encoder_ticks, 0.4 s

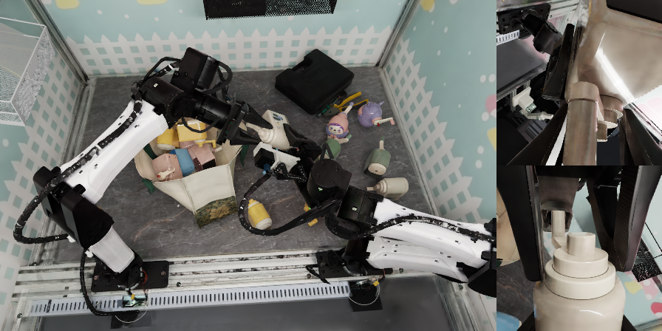R joints 61 47 33 11 41 -53, 238 -101 293, 94 35 -5, 23 -52 82, 47. L joints -39 96 99 -50 59 -81, 223 -55 327, -24 -89 -39, 45 -46 76, 35. Camera -158 1 873, 49 -3 -87, -6 -100 0
2742,2584,2428,2170,2517,1440,47,1599,3138,3170,1474,2719,1128,35

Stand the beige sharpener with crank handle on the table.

2745,2584,2428,2177,2508,1442,5,1597,3146,3180,1469,2715,1131,56
